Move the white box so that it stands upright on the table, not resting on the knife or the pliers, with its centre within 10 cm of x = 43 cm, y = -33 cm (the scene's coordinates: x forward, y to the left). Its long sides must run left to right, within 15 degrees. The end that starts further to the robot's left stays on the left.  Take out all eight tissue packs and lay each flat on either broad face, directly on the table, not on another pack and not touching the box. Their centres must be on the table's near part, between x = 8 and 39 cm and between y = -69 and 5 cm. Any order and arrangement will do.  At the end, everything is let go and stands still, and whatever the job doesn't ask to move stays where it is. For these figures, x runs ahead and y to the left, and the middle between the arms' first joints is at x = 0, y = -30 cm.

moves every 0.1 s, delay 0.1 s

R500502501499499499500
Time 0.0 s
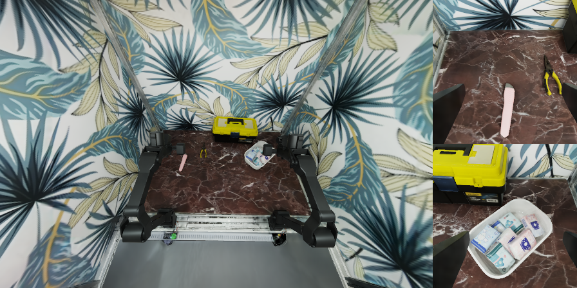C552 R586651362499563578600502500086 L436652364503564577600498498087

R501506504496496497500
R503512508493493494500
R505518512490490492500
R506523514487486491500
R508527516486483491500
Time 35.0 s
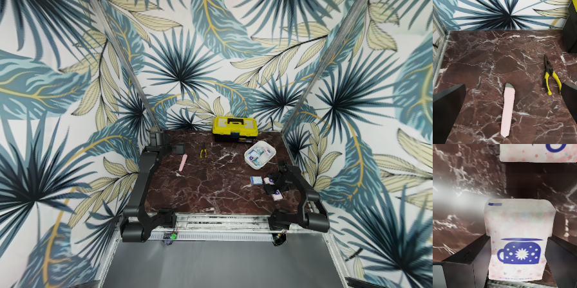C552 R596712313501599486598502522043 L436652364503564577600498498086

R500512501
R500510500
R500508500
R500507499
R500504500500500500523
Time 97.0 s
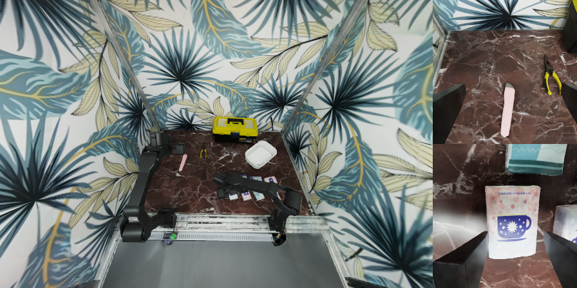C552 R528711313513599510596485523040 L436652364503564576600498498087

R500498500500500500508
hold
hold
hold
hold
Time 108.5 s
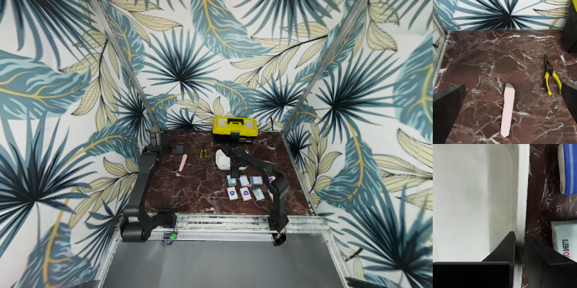C552 R533708357509598520500520402004 L436652364503564576600498498087

R500507500
R500505500500500500526
R500502499500500500526
R500500500500500500516
hold
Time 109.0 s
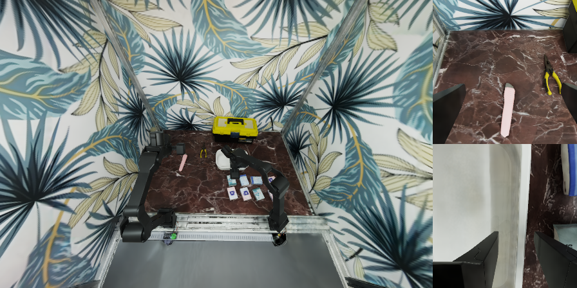C552 R533710357509598520500520402032 L436652364503564576600498498087

hold
hold
hold
hold
R499495498500500500540
R498488497500500500540
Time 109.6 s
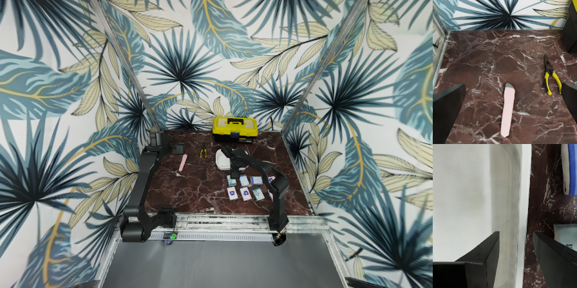C552 R533710357509598520500520402037 L436652364503564576600498498087

R499485497500500500540
R498485497500500500520
R499486496500500500507
R499486496
R499486497
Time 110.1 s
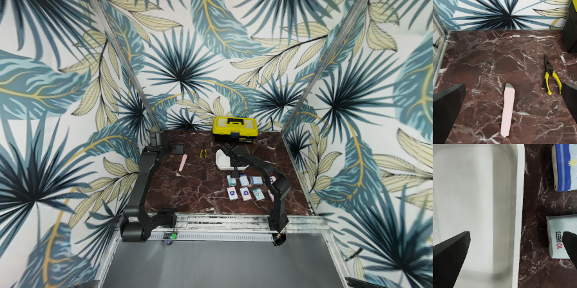C552 R532703356509598520500520402085 L436652364503564576600498498087

R499488497
R499494498
hold
hold
hold
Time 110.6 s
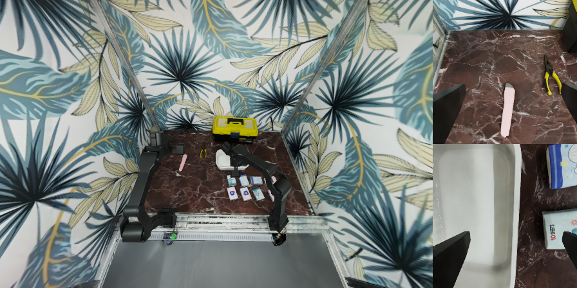C552 R532699355509598520500520402085 L436652364503564576600498498087

R509488498
R527463491
R542443484
R537451483
R518477490
R503496497
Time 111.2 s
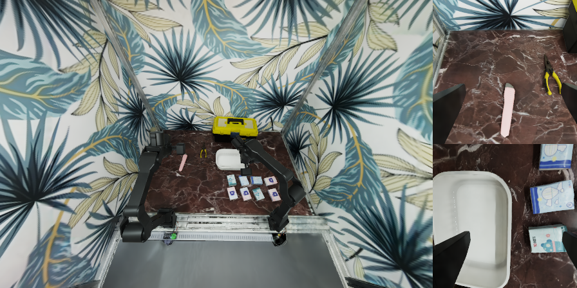C552 R545681350509597521500521402085 L436652364503564576600498498087

hold
hold
hold
hold
hold
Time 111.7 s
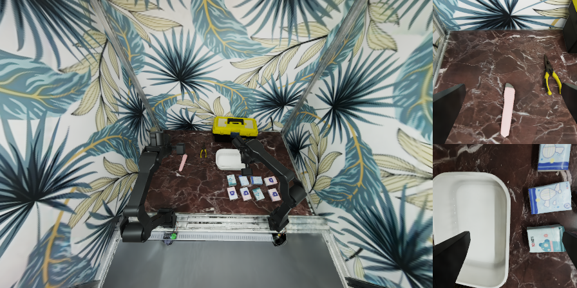C552 R545680349509597520500520402085 L436652364503564576600498498087

hold
hold
hold
hold
hold
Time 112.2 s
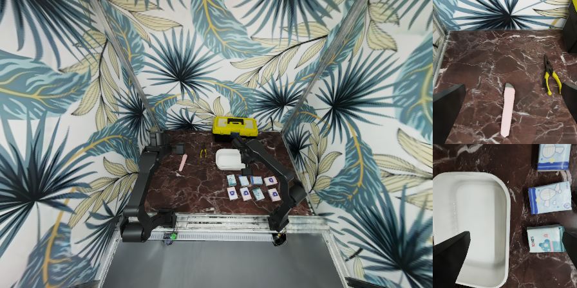C552 R545681349509597520500520402085 L436652364503564576600498498087

hold
hold
hold
hold
hold
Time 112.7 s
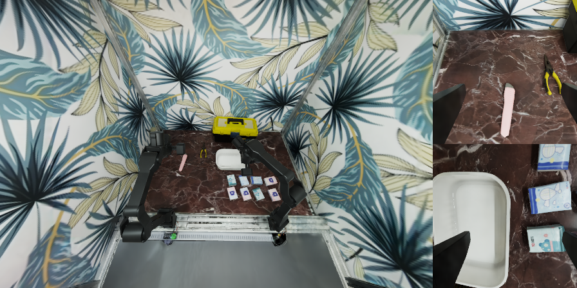C552 R545681349509598520500520402085 L436652364503564576600498498087

done
